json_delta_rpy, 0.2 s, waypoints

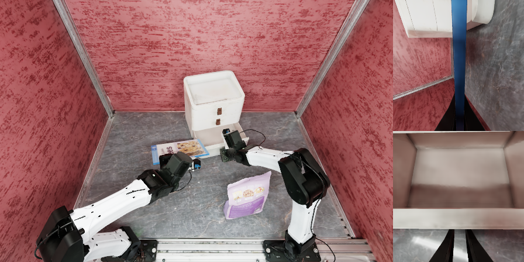R 425 -95 44, 57 17 -80, 28 -96 0, 20. L 299 164 193, 84 12 -53, -52 -7 -85, 9. Camera -123 60 879, 64 -1 -77, 0 -100 1

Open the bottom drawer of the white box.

{"right": {"position": {"x": -4.7, "y": 1.4, "z": -2.9}, "rotation": {"roll": -0.5, "pitch": 0.9, "yaw": 1.5}, "grip": 0.15}, "left": {"rotation": {"roll": -0.1, "pitch": -0.1, "yaw": 0.0}, "grip": 0.00}}
